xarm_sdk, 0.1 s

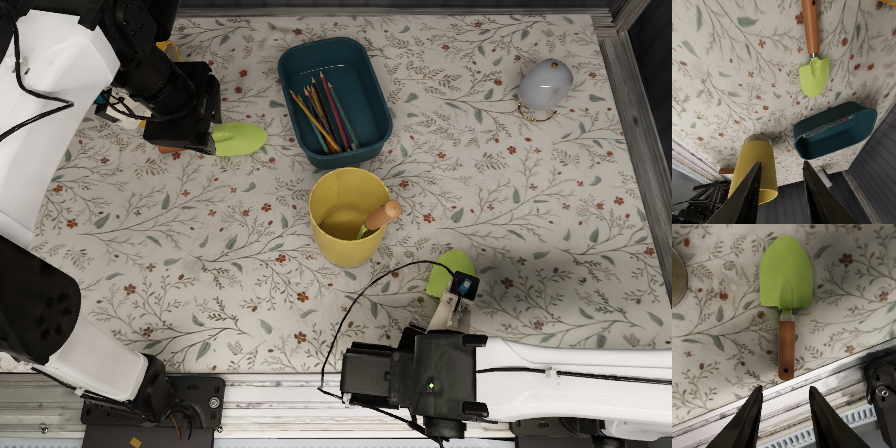R 71 -93 71, 30 -16 -94, -36 -93 4, 47. L 340 219 194, 11 -21 -97, 99 -10 14, 44. Camera 0 37 726, 37 1 -93, 2 -100 -1
right.set_servo_cartesian([70.7, -92.8, 70.9, 177.5, -19.4, -20.0])
right.set_gripper_position(434)
left.set_servo_cartesian([339.5, 218.6, 193.7, 171.9, 11.1, 82.5])
left.set_gripper_position(401)

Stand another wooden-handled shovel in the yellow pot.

right.set_servo_cartesian([79.4, -98.0, 54.1, 180.2, -18.9, -20.3])
right.set_gripper_position(439)
left.set_gripper_position(404)
